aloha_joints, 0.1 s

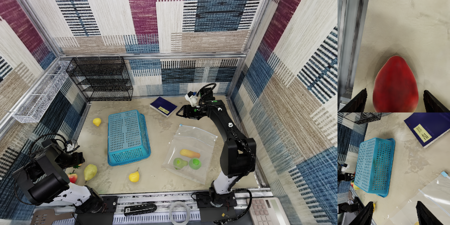R joints 6 96 84 -46 -43 8, 394 -155 219, 32 71 -63, 29 -70 -65, 60. L joints 42 87 47 -40 5 25, 211 477 32, 16 5 -99, 29 -96 0, 79. Camera -110 -75 883, 62 -1 -79, -4 -100 -2
[0.741, 1.517, 0.819, -0.701, 0.086, 0.432, 0.87, 0.102, 1.671, 1.470, -0.807, -0.748, 0.144, 0.65]

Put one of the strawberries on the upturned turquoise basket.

[0.733, 1.523, 0.806, -0.659, 0.101, 0.448, 0.87, 0.102, 1.671, 1.470, -0.807, -0.748, 0.144, 0.65]
